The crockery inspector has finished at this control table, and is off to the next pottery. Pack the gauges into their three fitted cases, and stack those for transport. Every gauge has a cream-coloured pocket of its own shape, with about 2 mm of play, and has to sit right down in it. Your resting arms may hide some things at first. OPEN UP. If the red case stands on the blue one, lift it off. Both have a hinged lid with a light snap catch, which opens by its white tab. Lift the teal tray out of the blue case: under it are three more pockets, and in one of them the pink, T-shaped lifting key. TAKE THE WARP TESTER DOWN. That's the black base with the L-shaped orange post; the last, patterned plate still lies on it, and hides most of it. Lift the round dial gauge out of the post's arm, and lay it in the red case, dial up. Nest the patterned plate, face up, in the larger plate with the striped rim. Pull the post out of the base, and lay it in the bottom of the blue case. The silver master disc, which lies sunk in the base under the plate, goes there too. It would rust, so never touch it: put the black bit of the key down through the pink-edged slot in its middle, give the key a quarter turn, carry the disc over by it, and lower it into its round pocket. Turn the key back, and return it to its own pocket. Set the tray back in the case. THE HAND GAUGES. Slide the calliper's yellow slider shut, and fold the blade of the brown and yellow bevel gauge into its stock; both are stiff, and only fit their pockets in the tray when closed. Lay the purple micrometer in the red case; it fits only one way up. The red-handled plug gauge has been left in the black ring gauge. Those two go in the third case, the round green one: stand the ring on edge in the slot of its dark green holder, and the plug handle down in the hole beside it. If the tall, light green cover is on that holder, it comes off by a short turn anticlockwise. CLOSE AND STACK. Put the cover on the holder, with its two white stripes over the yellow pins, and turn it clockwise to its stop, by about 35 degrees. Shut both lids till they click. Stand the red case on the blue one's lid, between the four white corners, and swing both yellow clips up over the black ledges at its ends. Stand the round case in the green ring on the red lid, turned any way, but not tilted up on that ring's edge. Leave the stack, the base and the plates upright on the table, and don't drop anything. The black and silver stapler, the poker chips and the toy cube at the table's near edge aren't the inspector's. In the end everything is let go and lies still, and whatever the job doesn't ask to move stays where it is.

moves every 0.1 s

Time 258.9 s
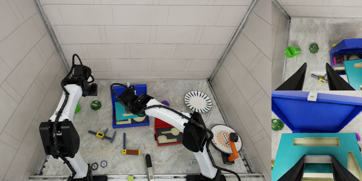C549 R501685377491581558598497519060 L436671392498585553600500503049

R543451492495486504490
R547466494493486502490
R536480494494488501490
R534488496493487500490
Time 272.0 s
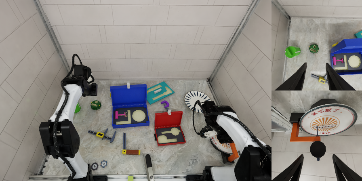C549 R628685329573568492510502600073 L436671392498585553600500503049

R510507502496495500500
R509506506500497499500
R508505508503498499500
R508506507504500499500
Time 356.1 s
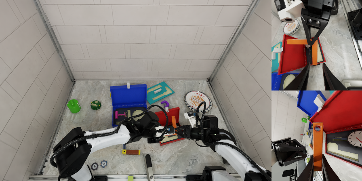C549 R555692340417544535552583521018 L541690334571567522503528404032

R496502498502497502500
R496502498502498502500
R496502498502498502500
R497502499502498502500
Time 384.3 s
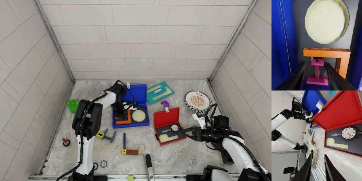C549 R565688335415541534550583524030 L483718383525596510510508401053

L504502496
L503501497
L502501497
L502501497
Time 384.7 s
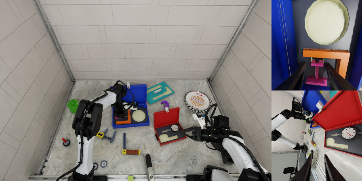C549 R565688335415541534550583524030 L484718383525596510511508401053

R496496509501508501500 L502501497499501500470
R492491518503515503500 L502501497499501500470
R489489520505518502500 L501501499500501500483
R490485524507520502500 L499500500500500500494
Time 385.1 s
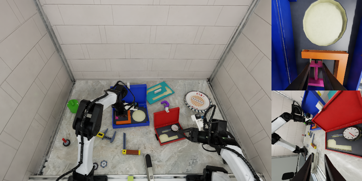C549 R561688336418540541551583520030 L484719382525596509510507401030

R492483529508524503507 L499500500500500500494
R493481532509529505507 L499500500500500500494
R489482529511529504500 L499496499500500500504
R484483526513528503500 L498492498499500501500
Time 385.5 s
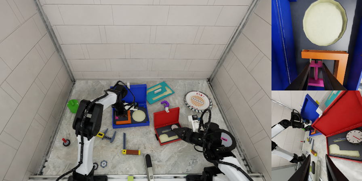C549 R554689338426539555555582515036 L484719382525596509510507401030

R487481526513527503500 L498489498
R493478528513528505500 L498485498
R500469533516532508500 L498478498
R501464534517534510500 L498470497499500501500
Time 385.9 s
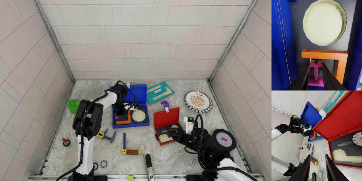C549 R547690341437536569558580512036 L484718382525596509510507401030

R495463532518535512500 L509462494498497501500
R491460531519537513500 L520455492497494500500
R496460526518531514500 L521459493498494500500
R492456526519533515500 L519461499500486498500
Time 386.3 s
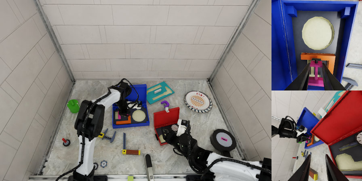C549 R542693344454533583564577505036 L490712379524597504513501401030

R485450526521536518500 L514465503500479496500
R471455523520536516500 L511465506499473495500
R471460522519538515500 L513462509500472494500
R478457521519538516500 L514461509500471493500
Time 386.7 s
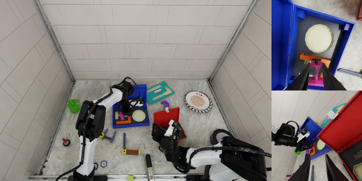C549 R529690349476521595565576500036 L494710378524597505535496406030

R480461518518537516500 L514463507500471493500
R479471515515531513500 L512464505499472493500
R476480512512526510500 L512464505499473493500
R482483508509519508500 L510465506501479493500
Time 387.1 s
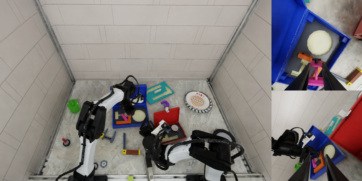C549 R518686355499507600560580495036 L497707378526596506557490418030

R492484504507513507500 L510465506501478493500
R502485501505509506500 L511464506500477493500
R504488500503507505500 L512463506499474492500
R502490499502505505500 L513463506499473492500
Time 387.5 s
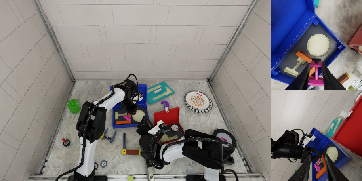C549 R518684355505503600558581494036 L499705377527596507573484433030

R501491499502504504500 L513463506499473492500
R499493499502503504500 L513463505498472491500
R499495499501502503500 L513461506498472491500
L513461506498472491500
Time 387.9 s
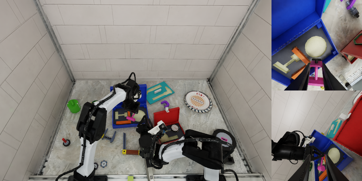C549 R518682355509502600555583494036 L502703377529595507587477456030

L513461506498472491500
L513461505498472491500
L512461504497472491500
L512461505497473491500
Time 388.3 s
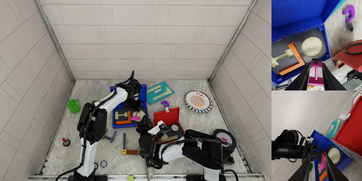C549 R518682355509502600554584493036 L506700376532595508594470481030

L512461505497473490500
L512461504497473490500
L512462503496473491500
L513461504497473491500
